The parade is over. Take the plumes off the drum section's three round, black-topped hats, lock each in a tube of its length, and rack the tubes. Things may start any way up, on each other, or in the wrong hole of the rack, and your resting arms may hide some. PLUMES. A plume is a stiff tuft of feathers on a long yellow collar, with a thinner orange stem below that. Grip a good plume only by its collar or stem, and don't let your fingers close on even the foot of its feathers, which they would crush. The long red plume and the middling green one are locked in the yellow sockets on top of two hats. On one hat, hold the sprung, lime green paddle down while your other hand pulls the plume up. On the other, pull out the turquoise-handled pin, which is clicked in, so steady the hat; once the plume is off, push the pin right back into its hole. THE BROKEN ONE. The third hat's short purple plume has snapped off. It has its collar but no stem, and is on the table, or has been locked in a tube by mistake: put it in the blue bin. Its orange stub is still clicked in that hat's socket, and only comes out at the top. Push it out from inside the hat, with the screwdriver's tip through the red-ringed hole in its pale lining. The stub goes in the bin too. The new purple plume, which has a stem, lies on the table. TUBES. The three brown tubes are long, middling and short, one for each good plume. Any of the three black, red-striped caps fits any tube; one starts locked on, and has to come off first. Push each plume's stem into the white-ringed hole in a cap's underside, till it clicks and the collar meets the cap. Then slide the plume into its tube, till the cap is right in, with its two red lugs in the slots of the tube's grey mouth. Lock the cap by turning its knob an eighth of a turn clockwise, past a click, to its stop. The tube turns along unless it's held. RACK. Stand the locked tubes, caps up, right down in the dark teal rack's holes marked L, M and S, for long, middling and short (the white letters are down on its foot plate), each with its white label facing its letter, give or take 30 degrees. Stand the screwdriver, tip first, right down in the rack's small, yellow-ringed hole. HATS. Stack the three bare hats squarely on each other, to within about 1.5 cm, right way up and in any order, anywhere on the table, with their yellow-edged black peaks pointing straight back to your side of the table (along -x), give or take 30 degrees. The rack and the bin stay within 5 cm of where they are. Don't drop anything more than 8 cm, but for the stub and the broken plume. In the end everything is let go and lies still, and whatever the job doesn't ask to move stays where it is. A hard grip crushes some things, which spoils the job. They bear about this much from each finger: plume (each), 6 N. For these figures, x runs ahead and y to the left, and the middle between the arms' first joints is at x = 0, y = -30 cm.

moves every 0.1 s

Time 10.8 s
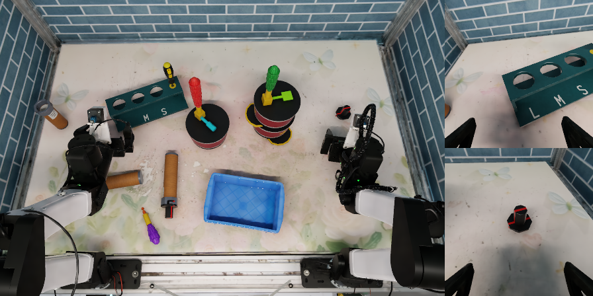C568 R586699343517547586598493484095 L420689346494539592599510502095

R485497500499496500500 L509499500501504499500
R470494500499492501500 L517498500502508498500
R460491500498489501500 L522497500503510498500
R457489497499489501485 L529496500504513497484
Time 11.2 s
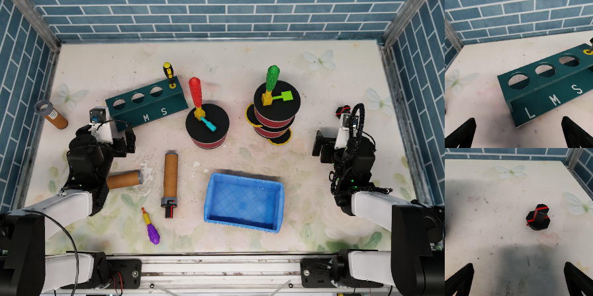C568 R577698343509549587600493494092 L423688346498538592600509499091

R459491494498490502485 L532496501504514496484
R461493492498491502491 L532495501505514496491
R462494490498490502485 L532494501505515496485
R461495488499490502485 L533493500506515496485
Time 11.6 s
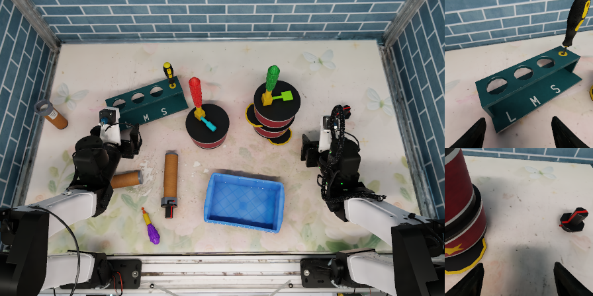C568 R563696340496551586600494508070 L431688346510536593599506487069

R462495487499489502492 L532493500506515496492
R460496487500488502485 L533493500506515496485
R460497486499488502486 L533492499506515496485
R460498486499487502492 L532491499506515496492
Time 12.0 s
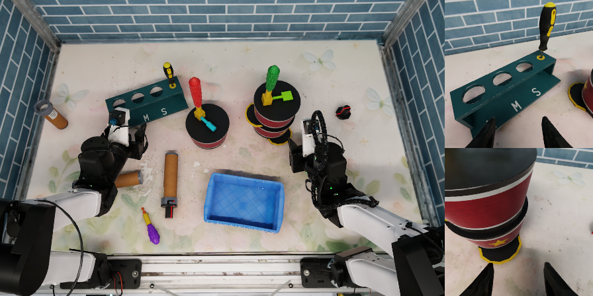C568 R549695337483551584597495523053 L439688346522533592597504475051

R459496488500487502485 L532490499506515496485
R458493490501487503485 L533490498506516496485
R457491492501486503492 L533489498506516496492
R456488496502486504494 L533487498507516496494
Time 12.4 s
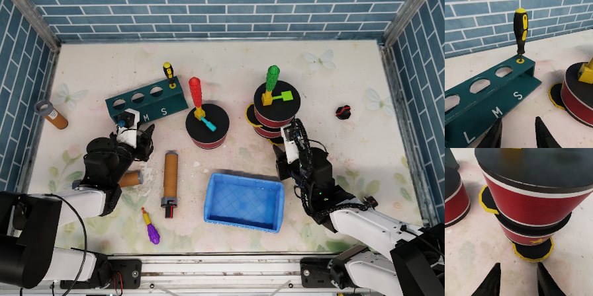C568 R537695333470551581593496537037 L447688345534530589593501464036

R454486500502486505494 L533486498507516496494
R453486501502487504500 L533485498508515496500
R452484503503487505500 L534483497508516496500
R452482504504487505500 L534481496509516495500
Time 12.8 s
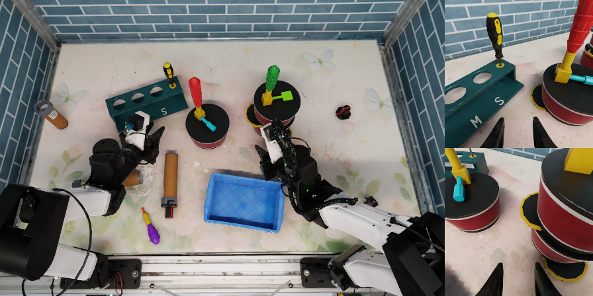C568 R523693332458550576587497550033 L455688344546527585588500453032

R454482505504488505500 L533480496509515495500
R452481508504488505500 L533482497508515495500
R452480511505488506500 L533483499508516495500
R454481511505489506500 L531483500508515495500
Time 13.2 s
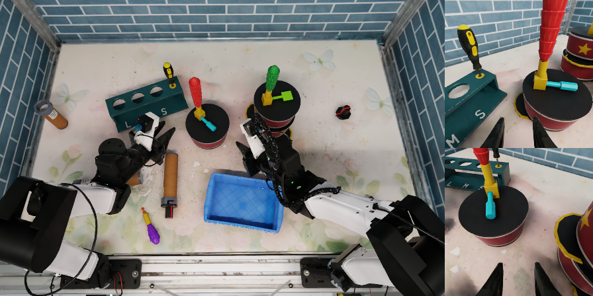C568 R510690334448548571581499559033 L463686343557522579582499442032

R466484508504492505500 L524485500507512496500
R471486508504493504500 L522486502507511496500
R474487510504494503500 L520487504506510496500
R475489511504494503500 L520489506506509497500
